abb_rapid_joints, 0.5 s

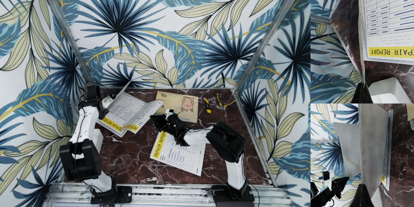R joints 46 117 59 47 -2 89, 389 99 134, 66 73 -20, -14 -14 -98, 1. L joints 9 92 79 -44 -10 53, 405 400 191, 50 25 -83, -51 -68 -52, 2. Camera -105 79 896, 62 0 -79, -1 -100 -1
T_ROB_R: MoveAbsJ [45.6,117.0,59.4,46.8,-2.3,89.4], vmax, fine, tool0;
T_ROB_R: g_MoveTo 0.6;
T_ROB_L: MoveAbsJ [8.7,91.9,79.2,-43.5,-9.7,53.3], vmax, fine, tool0;
T_ROB_L: g_MoveTo 2.1;

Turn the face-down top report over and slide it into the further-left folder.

T_ROB_R: MoveAbsJ [44.5,122.3,62.4,58.8,-8.3,89.4], vmax, fine, tool0;
T_ROB_R: g_MoveTo 0.0;
T_ROB_L: g_MoveTo 0.0;
